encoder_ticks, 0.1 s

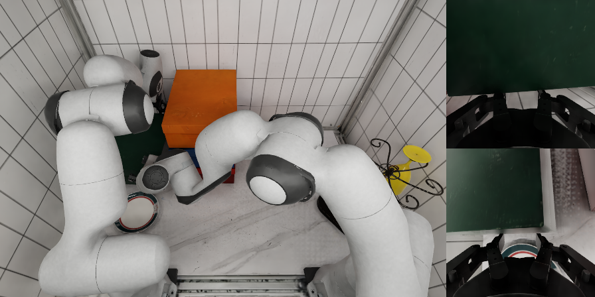R joints 54 45 7 -95 -74 166 90, 363 376 81, 44 40 -80, -6 -88 -47, 55. L joints 5 40 -1 -87 15 131 133, 725 395 132, 7 19 -98, 4 98 19, 42. Camera -125 57 881, 64 0 -77, 0 -100 -1
2658,2563,2125,966,1212,3936,3077,55,2108,2500,2034,1054,2220,3543,3562,42

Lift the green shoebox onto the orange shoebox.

2647,2545,2135,981,1239,3901,3035,55,2117,2452,2033,1000,2213,3495,3567,42
